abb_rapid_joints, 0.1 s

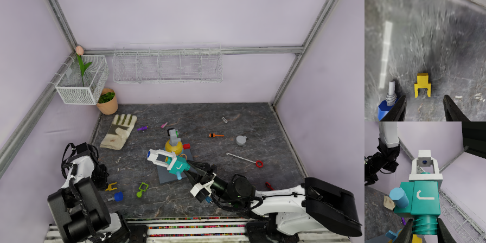R joints 67 79 22 74 5 -53, 168 41 287, 47 83 29, 44 -51 74, 33. L joints 29 81 46 -52 -4 -78, 200 420 64, 3 7 -100, 96 28 5, 47. Camera -110 67 878, 63 -2 -77, -2 -100 0
T_ROB_R: MoveAbsJ [67.0,79.4,22.3,74.2,5.4,-53.0], vmax, fine, tool0;
T_ROB_R: g_MoveTo 32.7;
T_ROB_L: MoveAbsJ [28.7,80.6,46.2,-51.6,-3.6,-77.7], vmax, fine, tool0;
T_ROB_L: g_MoveTo 47.0;

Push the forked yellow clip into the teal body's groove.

T_ROB_R: g_MoveTo 0.0;
T_ROB_L: MoveAbsJ [29.0,81.2,46.4,-52.9,-3.5,-77.6], vmax, fine, tool0;
T_ROB_L: g_MoveTo 45.6;
